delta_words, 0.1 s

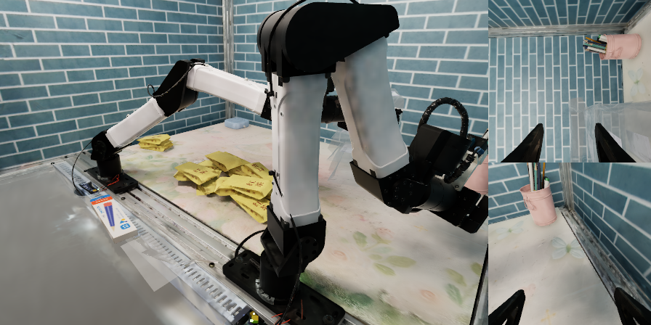R 412 281 490, 80 37 48, 48 10 -87, 92. L 313 134 657, 94 2 33, -2 100 1, 55. Camera 377, 0 39 92, 100 0 0

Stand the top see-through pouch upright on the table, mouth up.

R right 0 tipaway 0 L left 5 down 2 away 23 ccw 8 close 1
